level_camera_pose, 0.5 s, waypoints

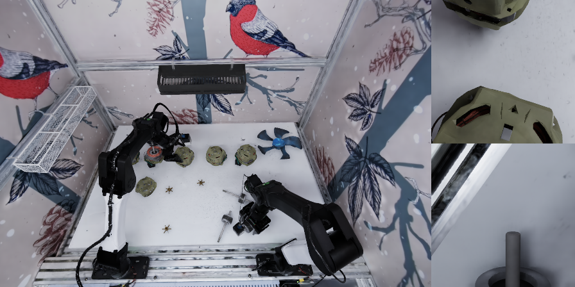R 129 845 260, -24 95 -20, -61 2 79, 64. L -173 767 581, 58 81 3, -3 6 -100, 91. Camera 880, -1 77 64, 100 1 0
R532711315476595480439502579064 L457692395558581503497506400091

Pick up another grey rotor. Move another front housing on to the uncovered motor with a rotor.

R531714315476595481439500579064 L457690396559581507499510400092
